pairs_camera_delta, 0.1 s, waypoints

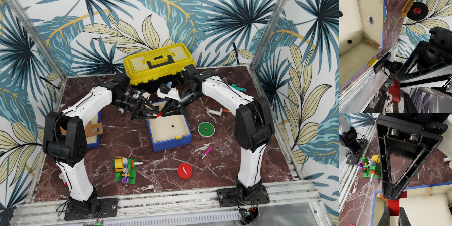R -22 0 824, -80 53 29, -19 -67 72, 13. L -59 2 816, 91 35 20, 40 -72 -57, 24. Camera 882, -1 -55 -84

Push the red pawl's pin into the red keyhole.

R: position x=+0 y=+0 z=+0 rotation rx=+0.0 ry=+0.2 rz=-0.1 grip=-13 | L: position x=+1 y=+1 z=+1 rotation rx=-0.4 ry=-0.4 rz=+0.1 grip=-2
